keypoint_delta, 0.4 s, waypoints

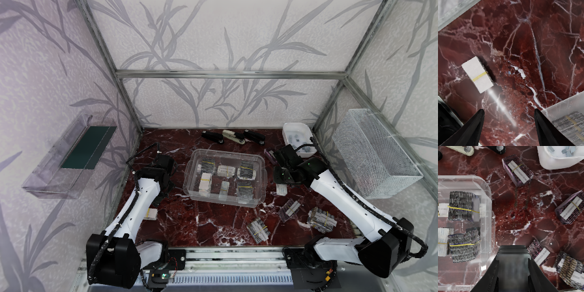R 273 696 400, 6 88 46, 99 0 -13, 31. L -248 759 345, -26 95 19, 56 -2 83, 70. Camera 883, 1 77 63, 100 -1 0

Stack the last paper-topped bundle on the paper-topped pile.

R500500500509499499490499502 L426568476450504478536501439
